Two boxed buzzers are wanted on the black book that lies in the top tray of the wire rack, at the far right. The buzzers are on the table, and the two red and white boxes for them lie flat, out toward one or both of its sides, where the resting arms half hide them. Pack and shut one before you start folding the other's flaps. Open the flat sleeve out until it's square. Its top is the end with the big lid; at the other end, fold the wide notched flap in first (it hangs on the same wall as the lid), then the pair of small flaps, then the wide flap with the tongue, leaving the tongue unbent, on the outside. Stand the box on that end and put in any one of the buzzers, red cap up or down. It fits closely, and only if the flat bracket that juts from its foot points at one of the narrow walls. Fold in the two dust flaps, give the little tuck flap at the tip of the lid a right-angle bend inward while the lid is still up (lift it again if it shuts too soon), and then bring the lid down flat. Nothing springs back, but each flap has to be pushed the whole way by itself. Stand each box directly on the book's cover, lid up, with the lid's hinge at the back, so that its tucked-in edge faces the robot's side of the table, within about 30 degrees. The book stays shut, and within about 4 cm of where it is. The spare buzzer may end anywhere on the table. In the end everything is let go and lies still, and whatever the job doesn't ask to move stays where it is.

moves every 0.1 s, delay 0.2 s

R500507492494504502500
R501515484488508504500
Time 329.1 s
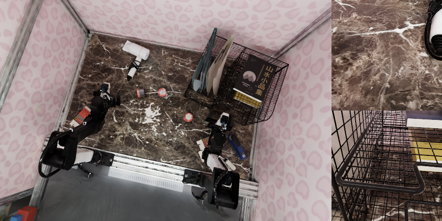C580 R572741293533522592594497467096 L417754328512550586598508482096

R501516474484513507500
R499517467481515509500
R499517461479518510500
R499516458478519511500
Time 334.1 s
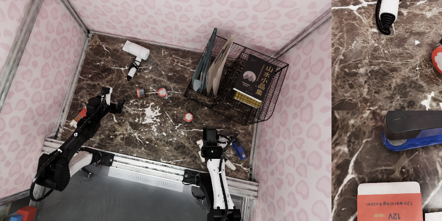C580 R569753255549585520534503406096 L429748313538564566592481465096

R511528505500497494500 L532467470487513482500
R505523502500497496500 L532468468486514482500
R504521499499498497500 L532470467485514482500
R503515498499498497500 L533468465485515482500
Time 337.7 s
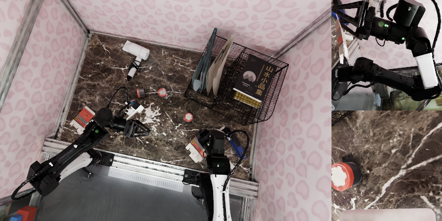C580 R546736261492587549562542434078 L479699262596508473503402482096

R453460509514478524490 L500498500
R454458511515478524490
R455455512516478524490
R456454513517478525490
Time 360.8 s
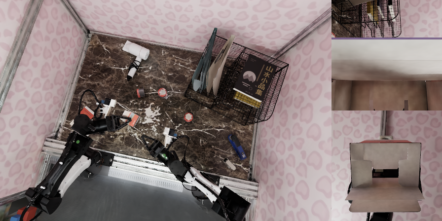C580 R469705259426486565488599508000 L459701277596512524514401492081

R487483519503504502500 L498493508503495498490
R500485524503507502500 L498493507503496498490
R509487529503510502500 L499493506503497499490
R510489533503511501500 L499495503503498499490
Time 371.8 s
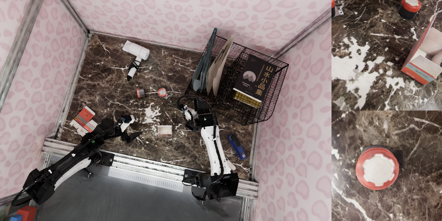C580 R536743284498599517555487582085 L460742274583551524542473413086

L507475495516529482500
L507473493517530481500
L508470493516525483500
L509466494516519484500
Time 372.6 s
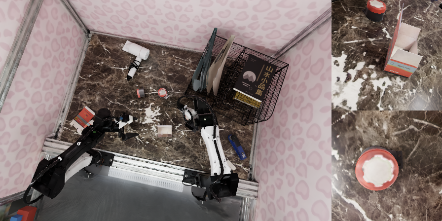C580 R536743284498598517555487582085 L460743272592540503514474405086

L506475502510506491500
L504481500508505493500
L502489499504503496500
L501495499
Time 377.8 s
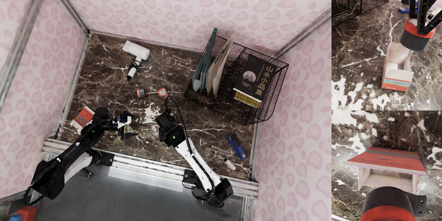C580 R497734263486599506599514506049 L462736273595532501507482402086

R498506503501504500490
R498508504
R498510504501502500490
R498512503
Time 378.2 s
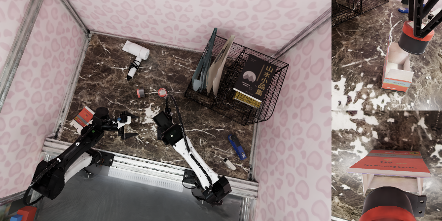C580 R496735264486599506599514502049 L462736273595532501507482402086

R497512503
R498508503
R498505504
R498503504
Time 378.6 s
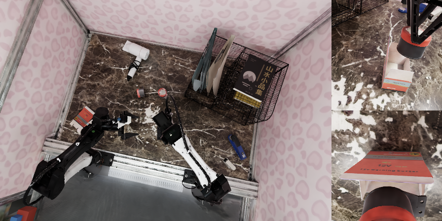C580 R496738264487599505599513500049 L462736273595532501507482402086

R499503503
R499503503
R499503502
R499502502
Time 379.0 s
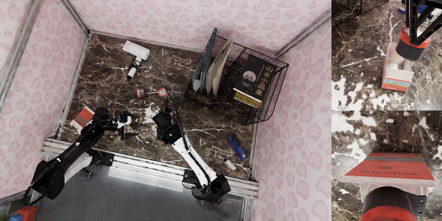C580 R496738264486599506599514500049 L462736273595532501507482402086

hold
hold
hold
hold
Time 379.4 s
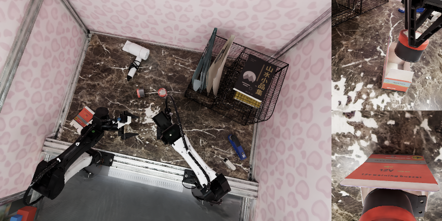C580 R495739264486599506599514501049 L462736273595532501507482402086

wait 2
R499503504499499499490
R497507508498498498490
R497507508
R497507509498499498490
R498503509
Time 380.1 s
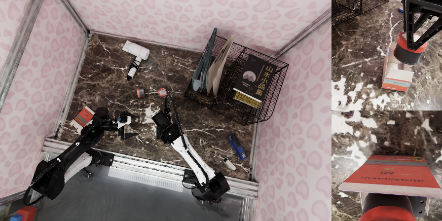C580 R495742265488599503599512501049 L462736273595532501507482402086

R498502510500499499490
R498501509
R499502509500499499490
R500502509500499499490
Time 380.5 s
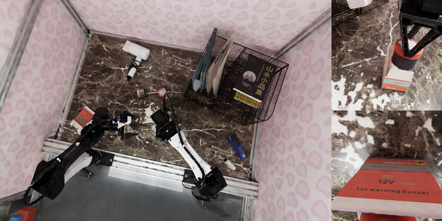C580 R494744265490599501599510502049 L462736273595532501507482402086

R500503509499499499490
R500502509
R500500509
R500497507
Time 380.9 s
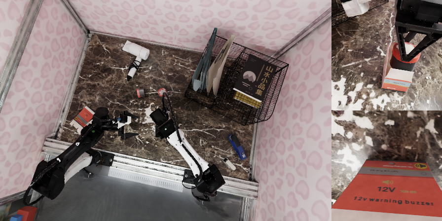C580 R494747266491600499600509502049 L462736273595532501507482402086

R500496507
R499496507
R499496507
R500497506
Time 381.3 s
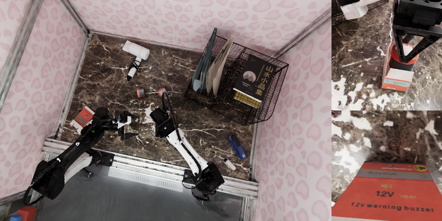C580 R494746266491600499600509503049 L462736273595532501507482402086

R501499503
hold
hold
hold
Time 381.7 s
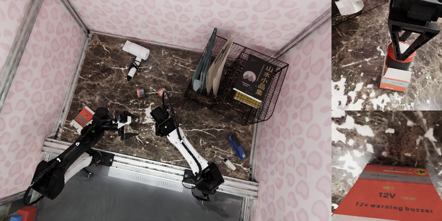C580 R494746268491600500600509503049 L462736273595532501507482402086

hold
R500504500499500499490
R500509501497500498490
R500514501498500497490
R500517500498500497490
R500517500501500497490
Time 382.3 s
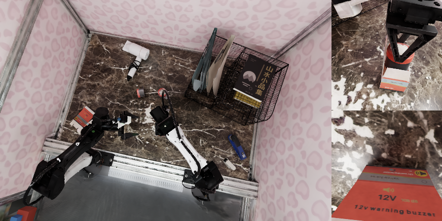C580 R494749268493600498600508503049 L462736273595532501507482402086

R500518499502500497490
R502521495502501496490
R503523491500500495490
R502518491500501496490
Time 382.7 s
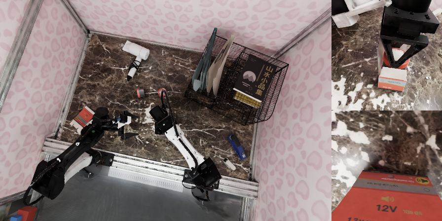C580 R494752269494600499600506503049 L462736273595532501507482402086

R501512494500501497490
R501508496500501498514
R501507496500501498505
R502507496
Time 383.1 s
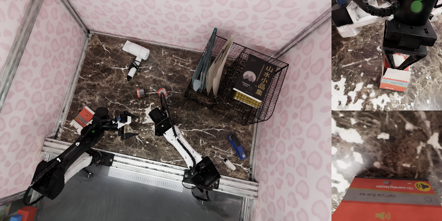C580 R494755268496600499600504503053 L462736273595532501507482402086

R502507495
R502506495
R501504496
R501502498
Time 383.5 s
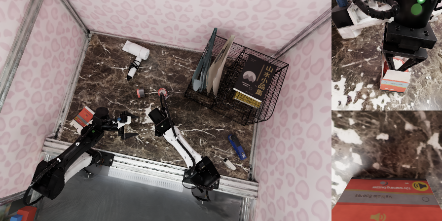C580 R495756267498600499600502503054 L462736273595532501507482402086

R501493499502500501500
R502485499504500503500
R502477497506500504500
R502469497508500505500
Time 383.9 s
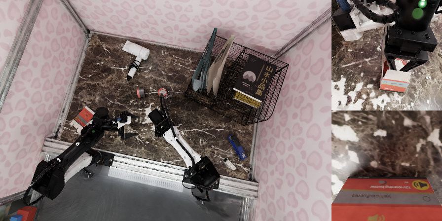C580 R495756266498600499600502502054 L462736273595532501507482402086

R500465497509500505500
R501466496508500504500
R502477496505500502500
R503485497503500501500
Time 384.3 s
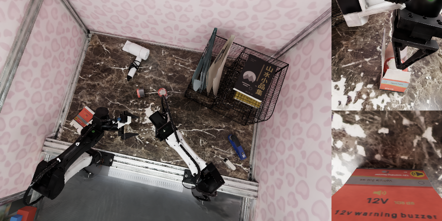C580 R495749266494600507600506503054 L462736273595532501507482402086

R503490498
R502491499
R501490499
R501490498
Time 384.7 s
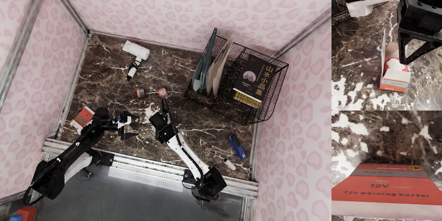C580 R495748265494600508600505503054 L462736273595532501507481402086

R501491499
R500492500
R500496501
hold
hold
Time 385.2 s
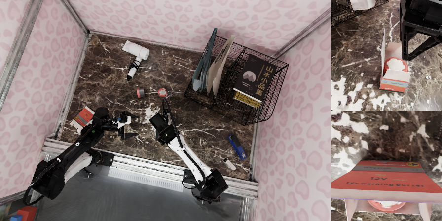C580 R496745265493599509600506503054 L462736273595532501507481402086

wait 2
R498500503500500501521
R497500504500500501521
R496500505500500501533
R495500507500500501523
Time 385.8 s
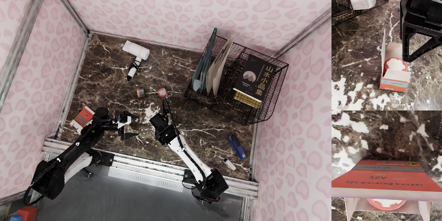C580 R496745265493599509600506503079 L462736273595532501507481402086

R496501506500500500512
R497503504
R498512502497500498500
R499518502495500496500
